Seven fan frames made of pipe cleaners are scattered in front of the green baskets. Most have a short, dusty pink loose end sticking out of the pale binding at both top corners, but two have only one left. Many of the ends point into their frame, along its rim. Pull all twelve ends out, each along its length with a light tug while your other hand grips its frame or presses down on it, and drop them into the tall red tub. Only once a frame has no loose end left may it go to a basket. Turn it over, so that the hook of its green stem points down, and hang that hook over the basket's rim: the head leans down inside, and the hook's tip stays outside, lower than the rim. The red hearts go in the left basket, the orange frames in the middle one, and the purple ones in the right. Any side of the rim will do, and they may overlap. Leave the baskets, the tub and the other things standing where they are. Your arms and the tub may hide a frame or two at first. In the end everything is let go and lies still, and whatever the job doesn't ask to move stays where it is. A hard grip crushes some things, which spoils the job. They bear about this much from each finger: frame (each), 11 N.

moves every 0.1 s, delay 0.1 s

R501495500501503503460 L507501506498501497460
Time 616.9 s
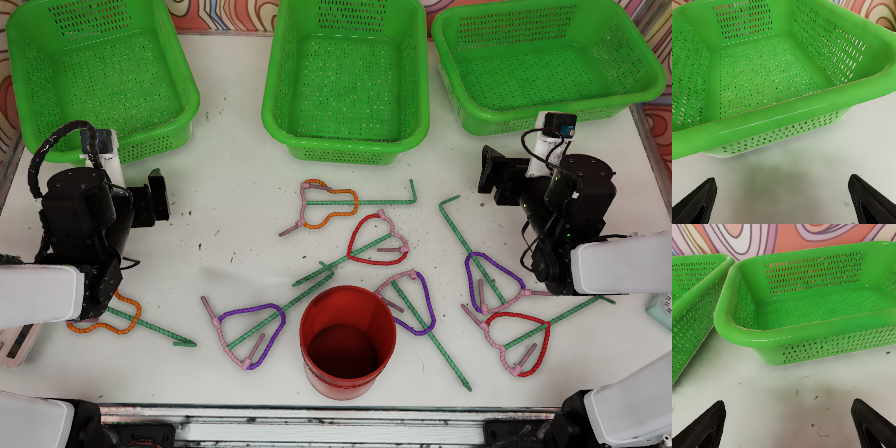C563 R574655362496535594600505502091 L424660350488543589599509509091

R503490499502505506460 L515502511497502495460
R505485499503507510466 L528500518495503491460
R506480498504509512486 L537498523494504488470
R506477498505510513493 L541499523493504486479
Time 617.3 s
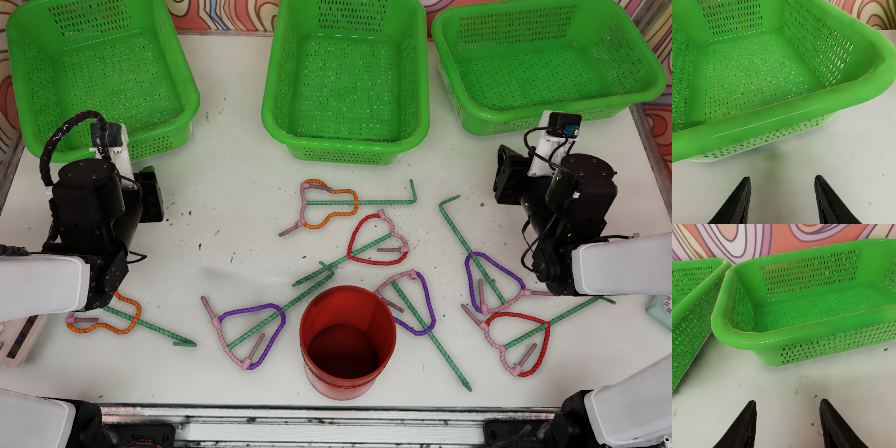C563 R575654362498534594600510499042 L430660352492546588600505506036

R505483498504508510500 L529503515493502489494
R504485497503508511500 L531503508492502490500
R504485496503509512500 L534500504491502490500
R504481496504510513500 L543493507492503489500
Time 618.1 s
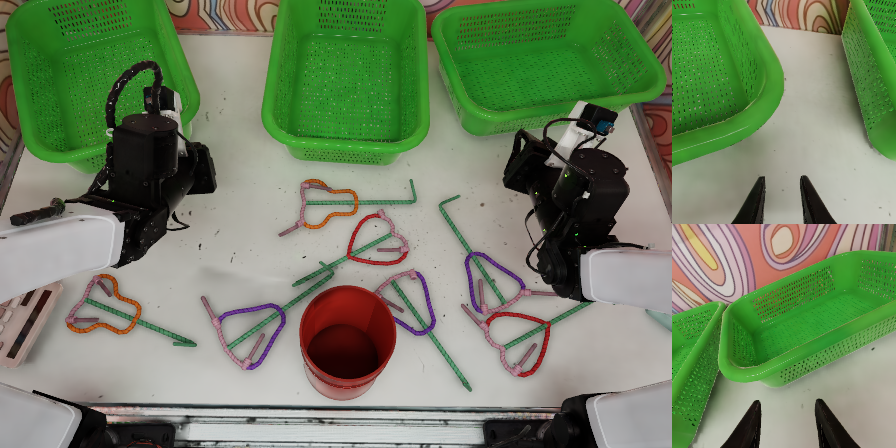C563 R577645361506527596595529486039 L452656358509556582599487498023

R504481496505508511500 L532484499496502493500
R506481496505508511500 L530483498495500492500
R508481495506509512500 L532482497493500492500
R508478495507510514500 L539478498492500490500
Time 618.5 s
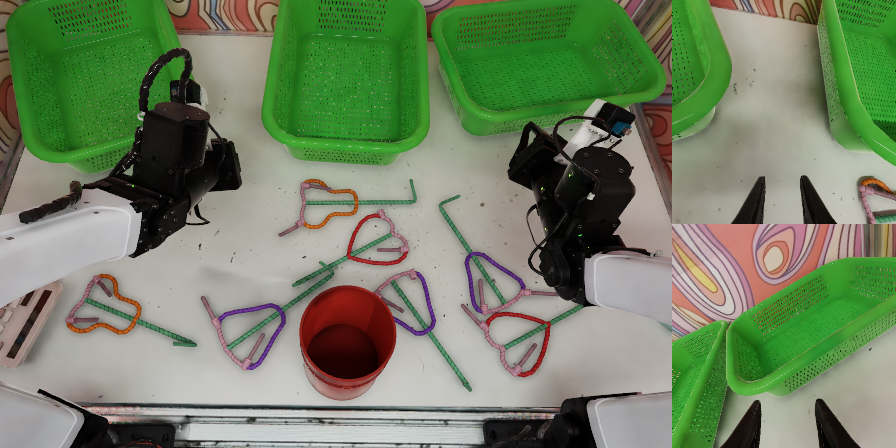C563 R578640360510524597590539481039 L463653357516561578598480496023

R506481495506508512500 L532481499494500492500
R507479495507508512500 L530488497491498492500
R508478494507508513500 L532495495486497492500
R509475494508509514500 L537495496485497491500
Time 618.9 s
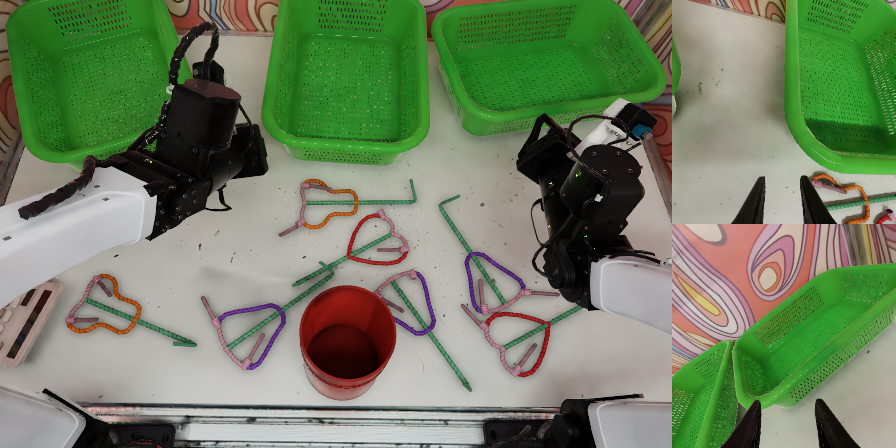C563 R580635359515519597583550477039 L475646356522563575596472496023

R509473493509509515500 L543496494482496490500
R510473493510509516500 L542501491479494491500
R509477495509508514500 L534505491480493493500
R508479495508507513500 L533509485479493495500
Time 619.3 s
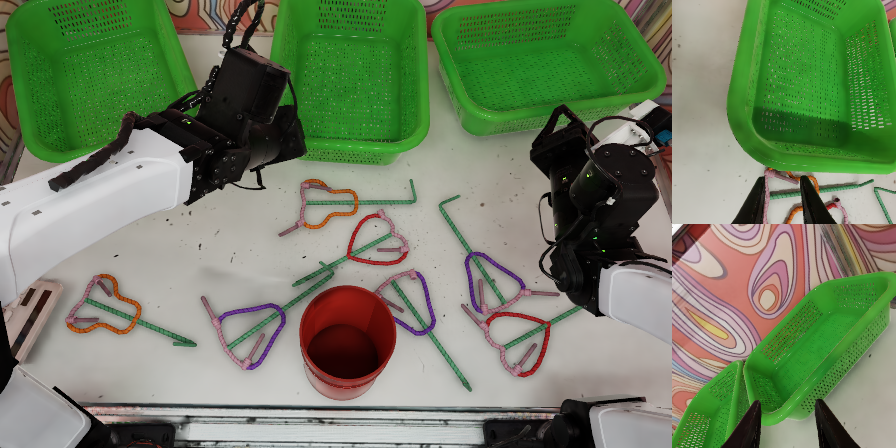C563 R583628358521514597574562476039 L489641356527570566593462502023

R507481494507506512500 L533512480477493496500
R506482494507506511500 L532511480479493496500
R505483494507505510500 L533511476479493498500
R504486494506505510500 L530513471478492499500
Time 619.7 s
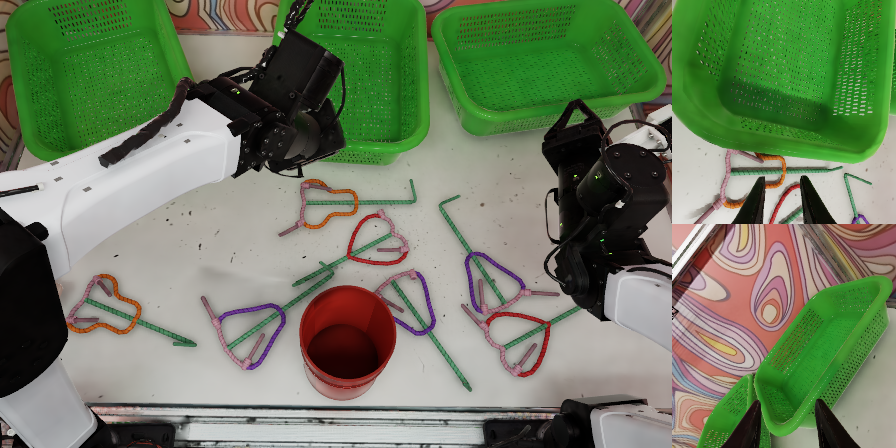C563 R585624356524510596566571476039 L501642353528579554590459513023

R504488494505504510500 L531513470478492500500
R503490494505504509500 L529514465478492502500
R502493494504504508500 L526516461478492504500
R502496494503503508500 L525516459478492505500
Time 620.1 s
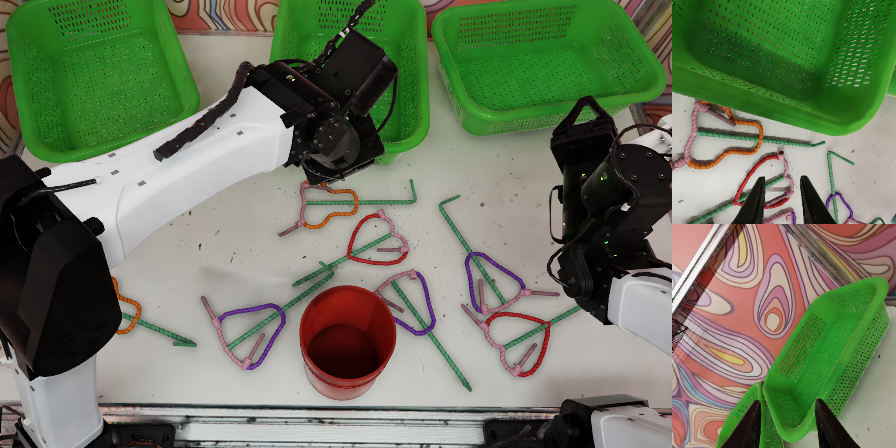C563 R586621355527508596559577477039 L513643345527587540589461525023

R501497494503502506500 L515514467483493505500
R502496494503503506500 L511515466483493507500
R501497494503503506500 L510515463483492508500
R501496494503503507500 L516515459482492509500
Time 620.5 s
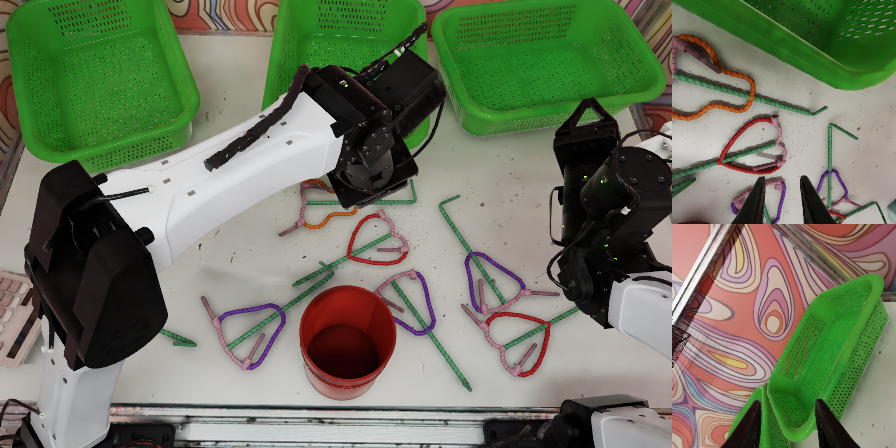C563 R586621354528508596554581477039 L521645336523593528588468534023

R501496494503502506500 L510514464485494508500
R502495493503503507500 L507515460485494510500
R502495492503503508500 L502514460486493511500
R502495492503503508500 L504513463487492511500
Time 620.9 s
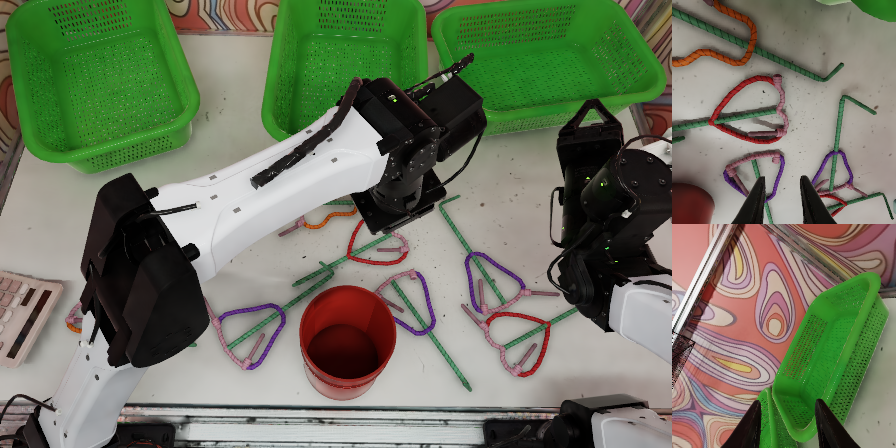C563 R587620353530507595549584478039 L528648326518597518588477541023

R502496493503503507500 L501514465487493511500
R502498495502503506500 L498512471489494510500
R502498494503503506500 L494512475491495509500
R502496493504503507500 L492511480492495509500
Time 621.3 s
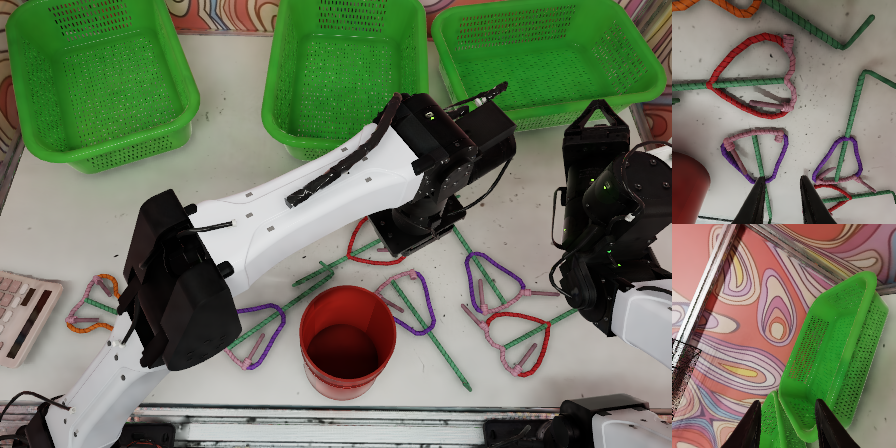C563 R587619351531506595544588480039 L532650318512599511587484546023

R503494493504503507500 L493511482493496508500
R502492494504503506500 L495511483494497508500
R502493494504503506500 L495511483494497507500
R502494494503503506500 L495510484494497507500
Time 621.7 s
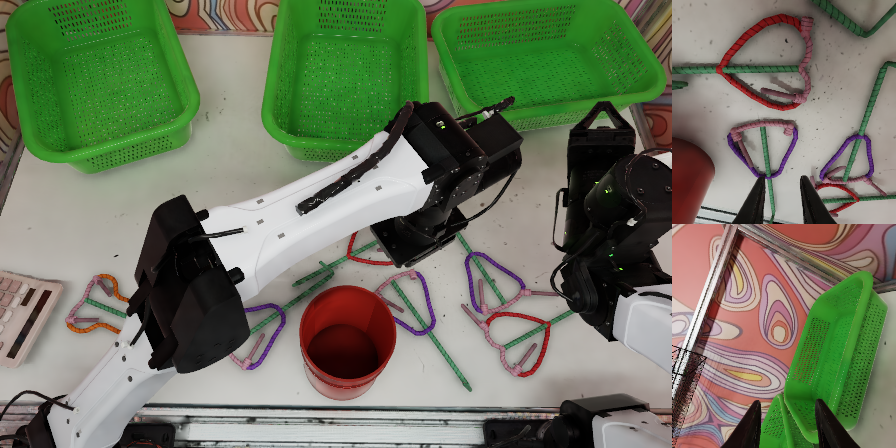C563 R588618350533505594538590481039 L532652315508599507586489549023

R502495494503503505500 L495509485495497507500
R502495495503503505500 L495509486495497507500
R501497496502502504500 L494509488495498507500
R501498497502501503500 L493507490496499506500
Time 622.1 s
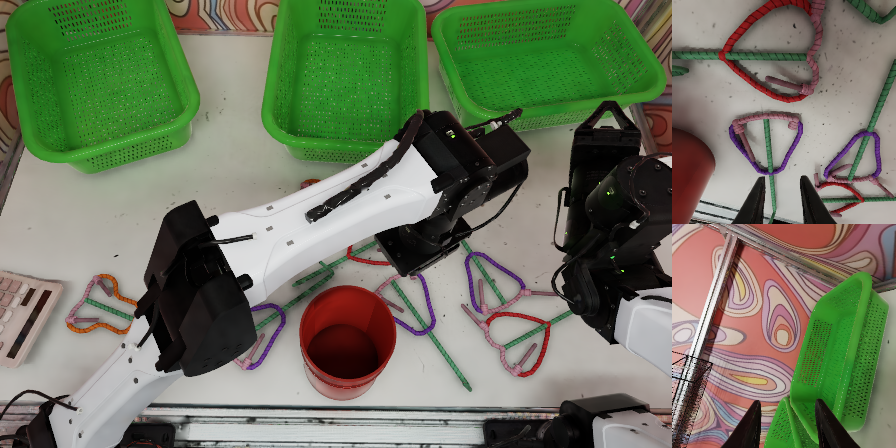C563 R588617349535504594534592483039 L533653312507600505586492551023

R501498497 L492506492496499506500
R501498497 L492506493497499505500
R500497497 L492506493497499505500
R500497498 L492506493497499505500
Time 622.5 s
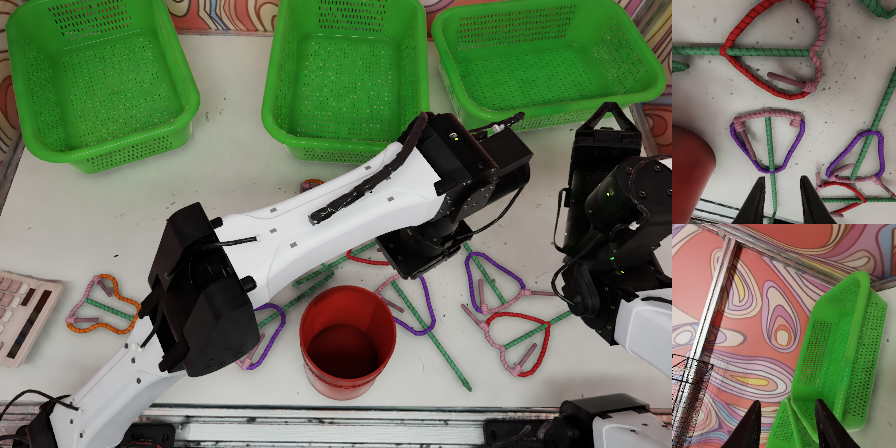C563 R588617349535504594533593484039 L533653311506600505586493551023

L493506494497499505500
L494506495497499504500
L497504497498500503500
hold
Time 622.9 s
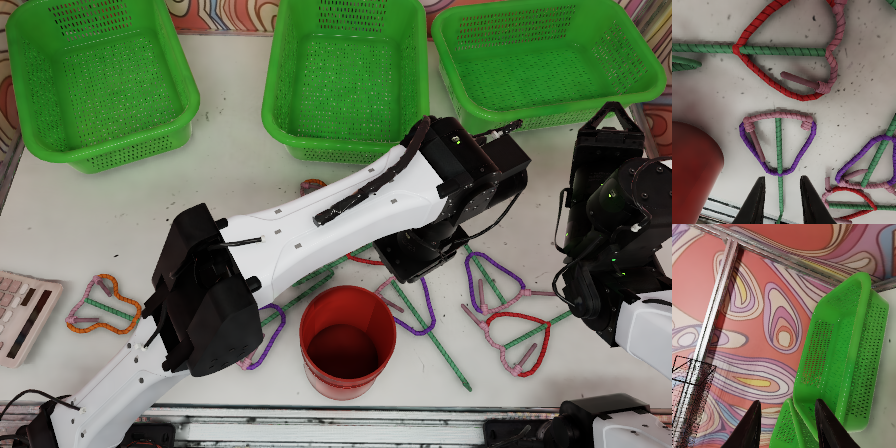C563 R588617348535504593532593484039 L531655310501600502585498552023

L501497500
L501497501
L501498501
L501498501
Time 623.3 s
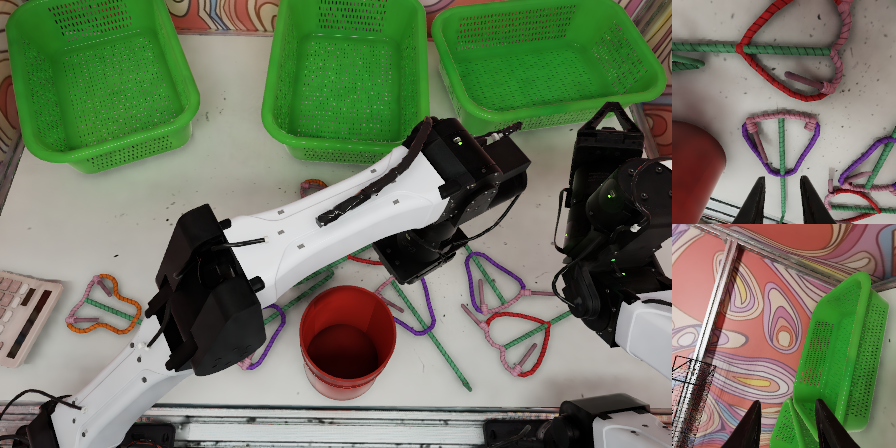C563 R588617348535504593532593484039 L531655310501600501585499552023

L501498501
hold
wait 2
L500511499
L500523497
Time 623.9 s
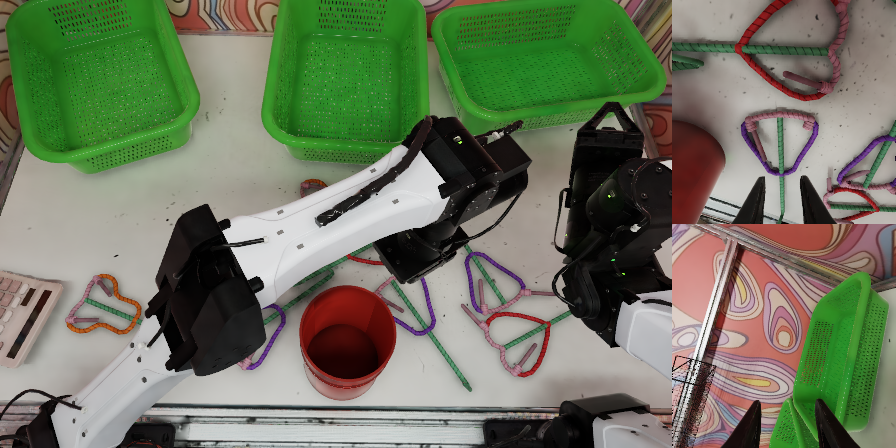C563 R588617348535504593532593484039 L531655310501600502585498552023

L500531496500499500500
L503526498502499497500
L508509502504499494500
L509503504504499493500
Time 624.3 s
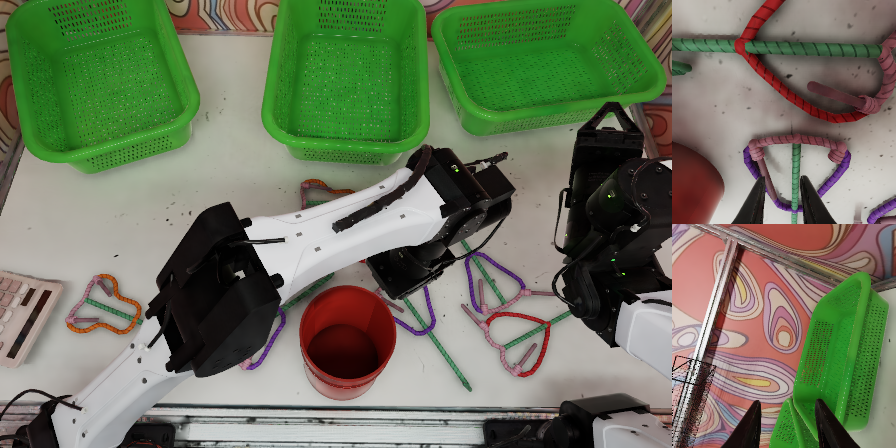C563 R588617348535504593532593484039 L528668308495600498585505552023

L509499505504499493500
L506499504504499494500
L504500502503499495500
L504499502503499496500
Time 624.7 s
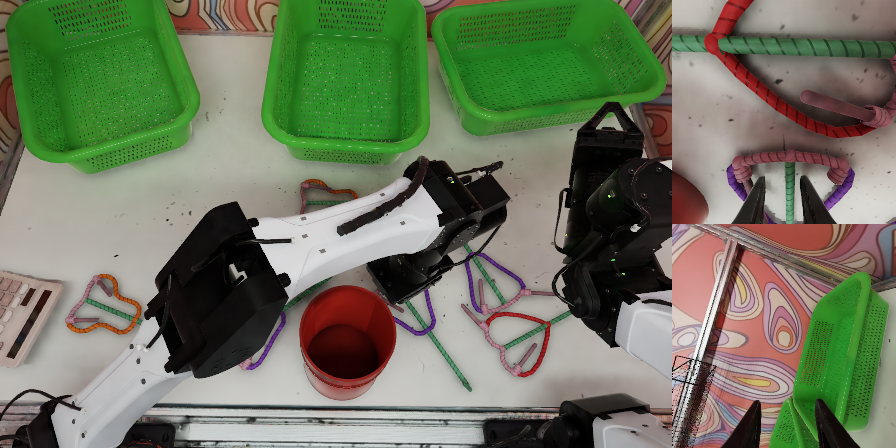C563 R588617348535504593532593484039 L530672308497600499586503552023

L505497503503499496500
L505495503503499496500
L503498501502499497500
L501501500502499497500
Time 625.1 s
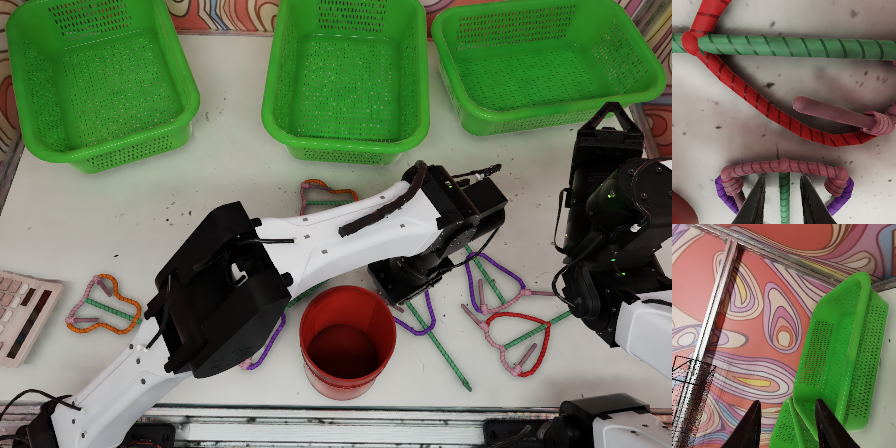C563 R588617348535504593532593484039 L531674309499600500585501552023

L500501500
hold
hold
hold
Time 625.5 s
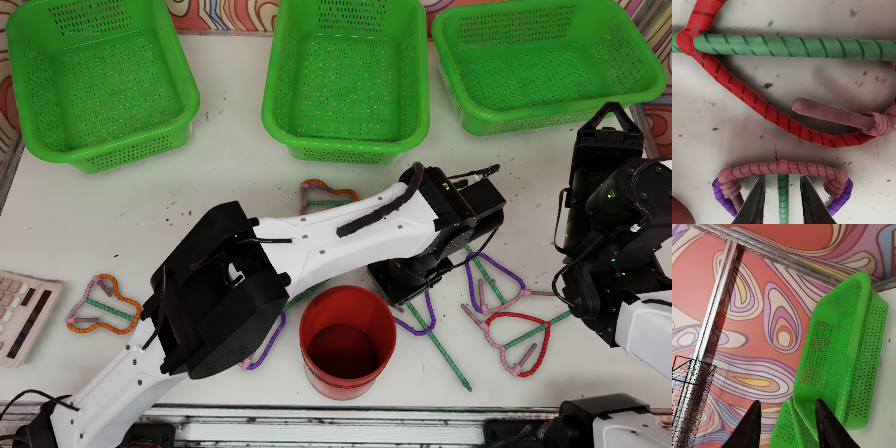C563 R588617348535504593532593484039 L531674309500600501585499552023

hold
hold
L500501500500500500485
L500501500500500500485
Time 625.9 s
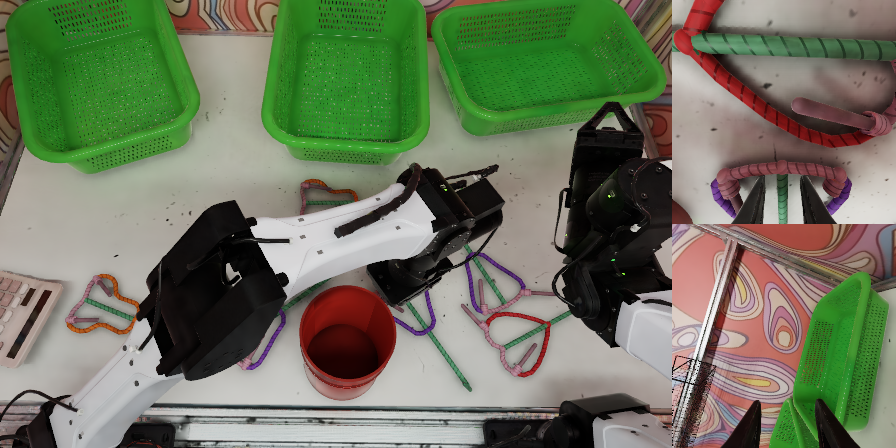C563 R588617348535504593532593484039 L531674309502600502585497552019

L499500499500500501493
hold
hold
hold
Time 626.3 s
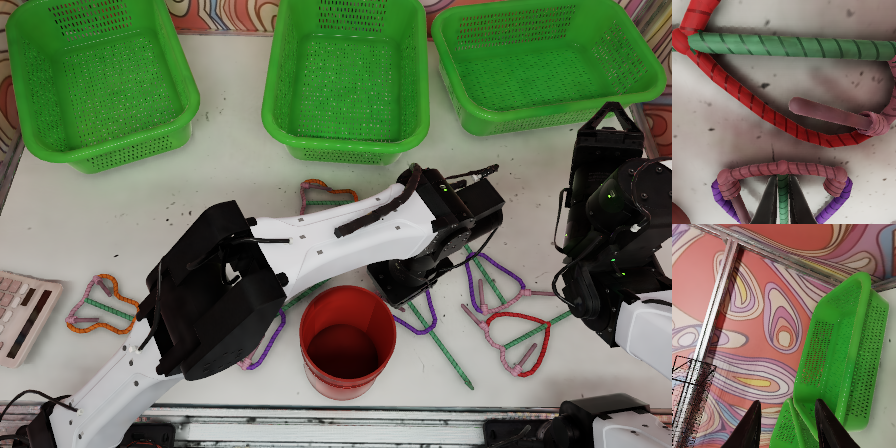C563 R588617348535504593532593484039 L531674309502600502585497553007

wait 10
L499497501
L499493501
L500486501
L503479503
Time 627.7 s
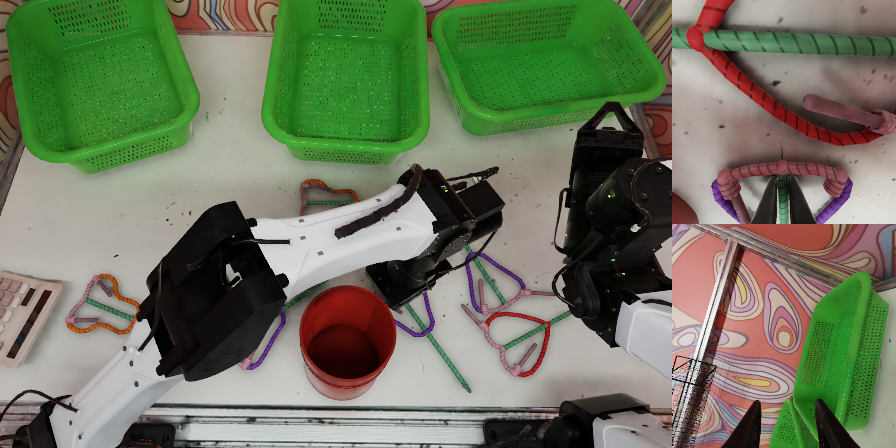C563 R588617348535504593532593484039 L530673308500600501585500552007

L505475507
L505475509
L504470515499499494500
L503468519497499491500
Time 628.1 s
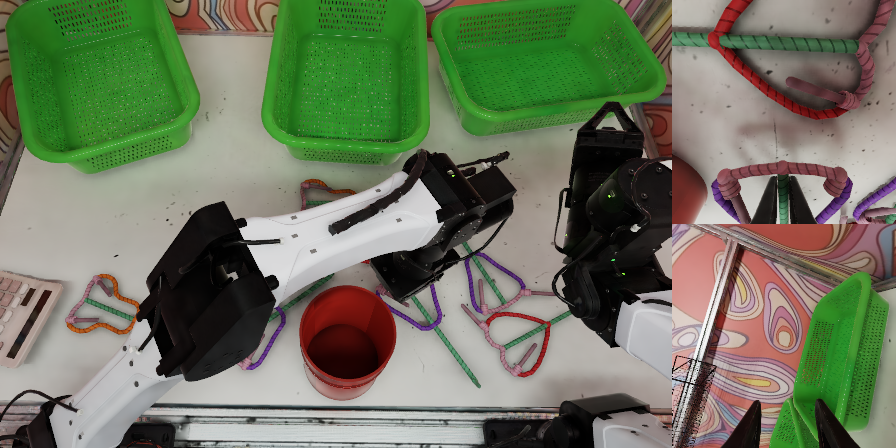C563 R588617348535504593532593484039 L532665309502600502585497552007

L501476518496499491500
R489497498501497501500 L502480519495499486500
R477494497502495503500 L505483517494500480500
R468486493505492504500 L510480516495502476500
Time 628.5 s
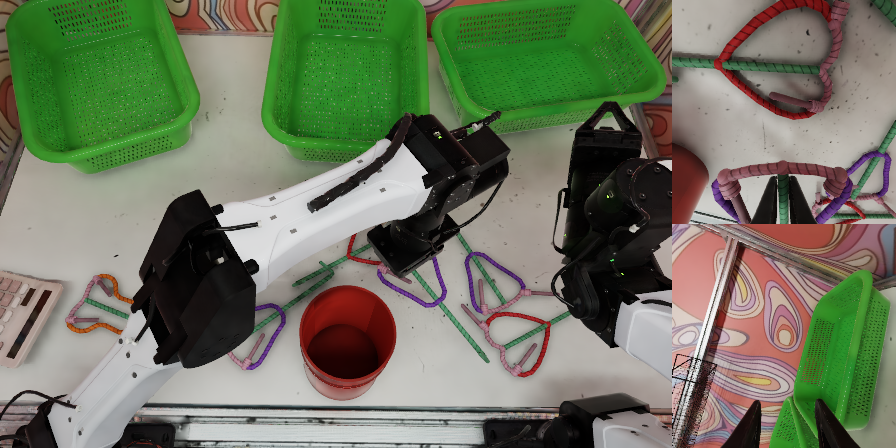C563 R586616348533503594532593485039 L531659315508600500583493555007

R467480489507492506500 L514471519498502472500
R473480488507494507500 L519465519502502471500
R476478486507494508500 L519463518504503471500
R477476485507494508500 L518463518505504472500
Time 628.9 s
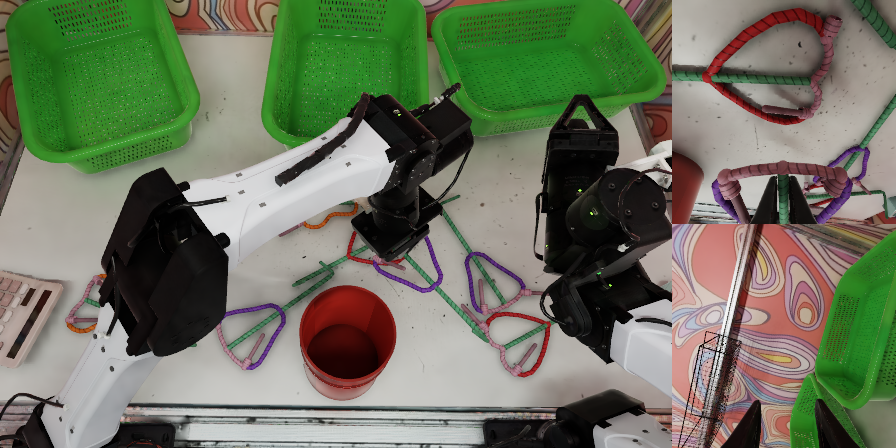C563 R574610346522497597530595496039 L530657319524597494580484557007

R478474484507494508500 L517464519505504473500
R477466479509493510500 L514458524507504470500
R476459475510492511500 L511452526509505468500
R477454470511490513500 L508445527512506466500
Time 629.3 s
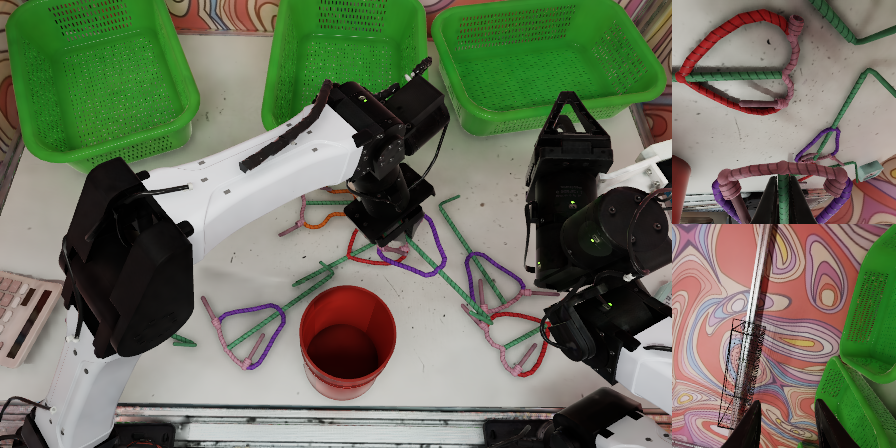C563 R564602340513489599522597508039 L530651322541591493576470557007

R479453468511490515500 L509439527515507464500
R482462467508490515500 L509438524517509465500
R482470468505490514500 L508439521518510466500
R489481477502493510500 L509448516516509472500
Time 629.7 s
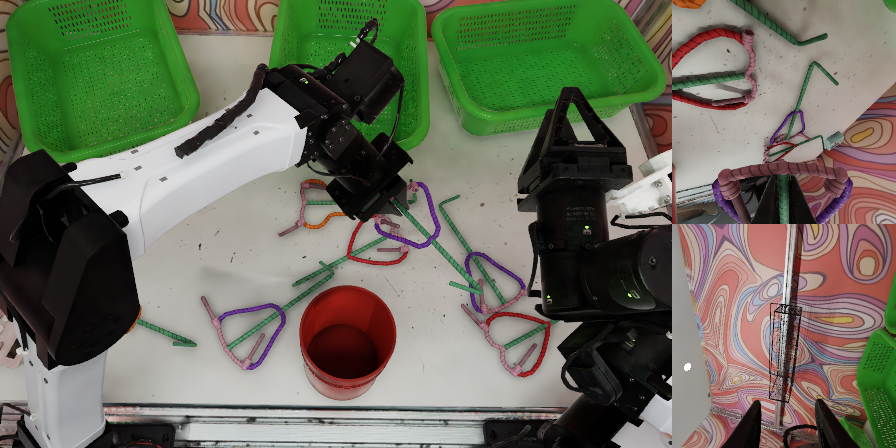C563 R556589329502477597506597523039 L528640328562579498567448553007

R489485476500492510500 L507449513516510472500
R487488472500490510500 L505447511517511471500
R489490477499491509500 L505452509515509475500
R488497476497490508500 L503448508517510474500
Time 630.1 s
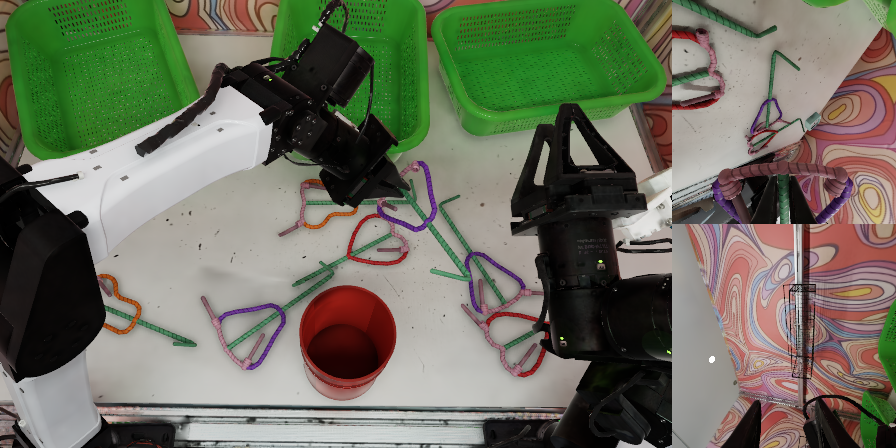C563 R550583319492473596492596526039 L527633331575566500559433546007

R485504474495488508500 L503446505519512473500
R486505478495489506500 L502452502517511476500
R484513479494489504500 L499450502518511475500
R481523481492489502500 L497447501520512475500
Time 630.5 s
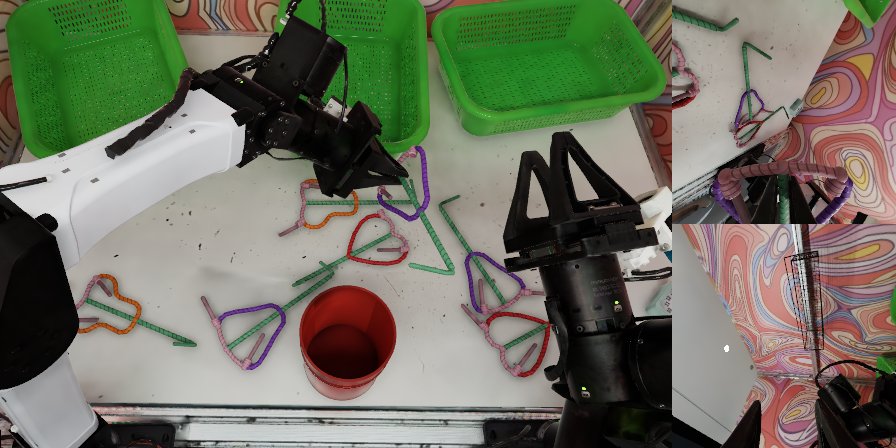C563 R545581310481473594479595523039 L525627332584554499550422538007

R479524481492489501500 L497450500519512476500
R478527482492489500500 L494447499520512477500
R478529483492490499500 L492447497521512477500
R476532481492489499500 L489448495522511478500
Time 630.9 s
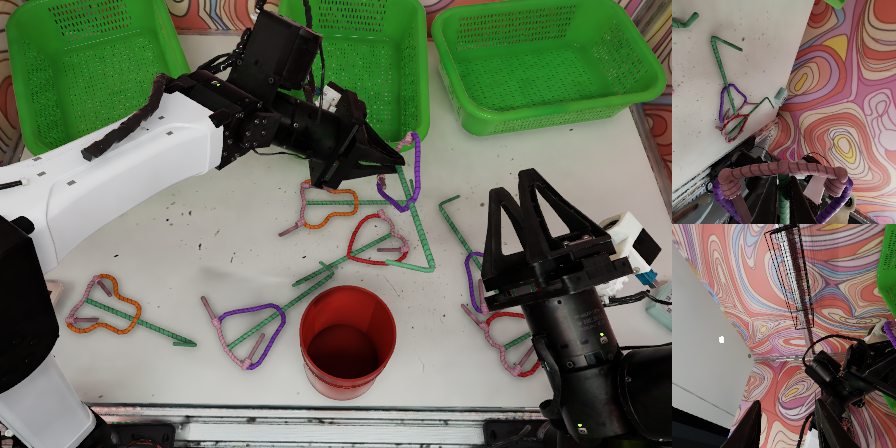C563 R537587304469478592474595514039 L523620332591541497540413529007

R475533481492489498500 L490451495521510480500
R476532483493490497500 L492455496520509482500
R477530486494491496500 L494460496518508484500
R481526489495493496500 L494465496516507486500
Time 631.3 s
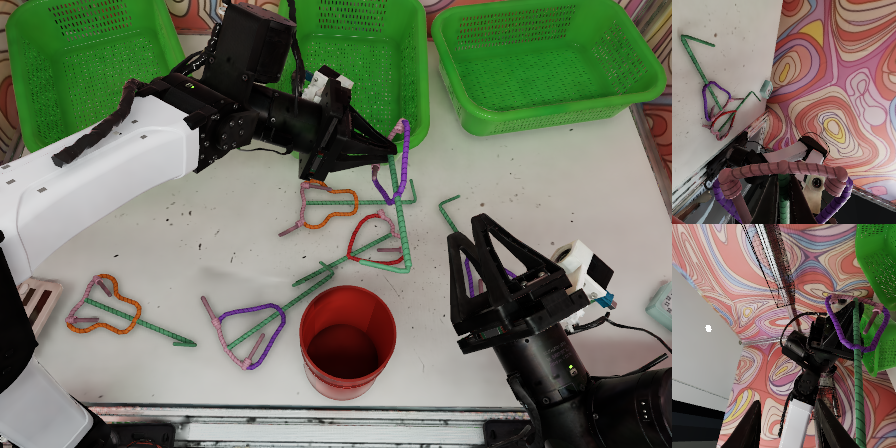C563 R529596297456484588473596504039 L519614331595531496531407520007

R487519493496495497500 L495468496515506488500
R488515498497496498500 L496469497514506490500
R488514502497497498500 L497471497513505491500
R486514502497496497500 L498472497512505491500
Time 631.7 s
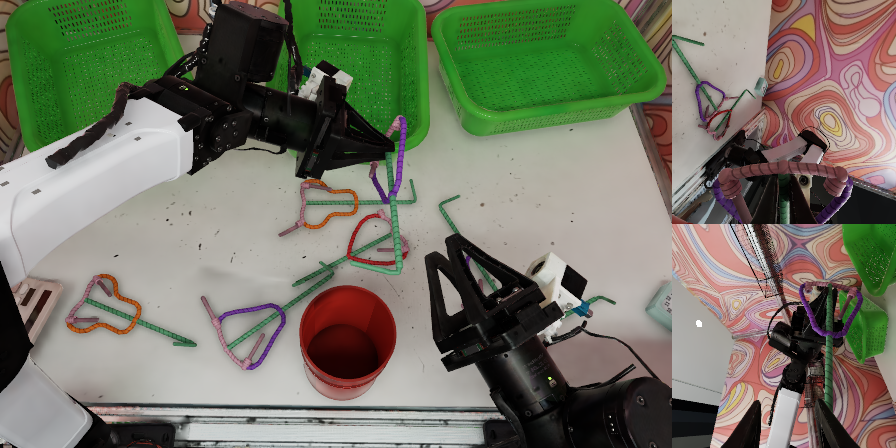C563 R525600295451487586474597499039 L519612330596528495528405516007

R486512502498495497500 L498472498512504491500
R487510502498495498500 L498472498512504491500
R488508501498495498500 L498475499511503492500
R487509501498495498500 L499482499509502494500
